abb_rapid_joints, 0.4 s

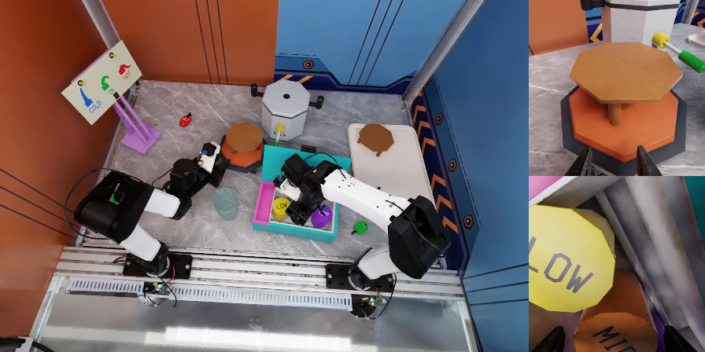R joints 44 87 57 -58 -1 -11, 185 -126 72, 3 4 -100, 81 -58 1, 76. L joints -20 92 17 58 11 3, 341 143 93, 82 -50 -28, -52 -85 1, 37. Camera -141 -9 913, 46 1 -89, 6 -100 2
T_ROB_R: MoveAbsJ [43.6,86.6,56.8,-58.2,-0.7,-10.8], vmax, fine, tool0;
T_ROB_R: g_MoveTo 75.8;
T_ROB_L: MoveAbsJ [-20.3,91.8,16.9,57.7,11.1,2.9], vmax, fine, tool0;
T_ROB_L: g_MoveTo 36.8;

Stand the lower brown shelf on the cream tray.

T_ROB_R: MoveAbsJ [43.6,86.3,56.9,-58.2,-0.7,-10.8], vmax, fine, tool0;
T_ROB_R: g_MoveTo 77.1;
T_ROB_L: g_MoveTo 38.2;
